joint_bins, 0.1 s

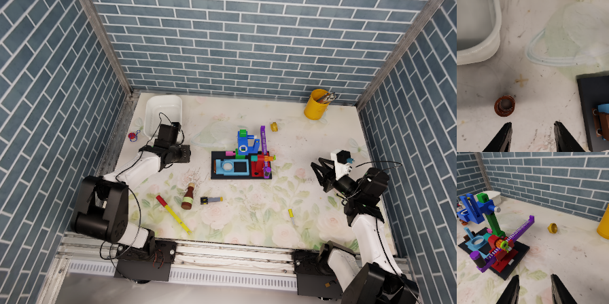R joints -19 56 23 9 -54 -17, 298 -264 190, 77 59 -25, 60 -80 -5, 33. L joints -11 86 48 -18 3 -13, 360 230 85, 53 -16 -83, -2 -98 17, 45. Camera -107 35 911, 51 2 -86, 7 -100 2

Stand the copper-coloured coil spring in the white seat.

128 128 128 128 128 128 93 129 129 128 129 126 131 128
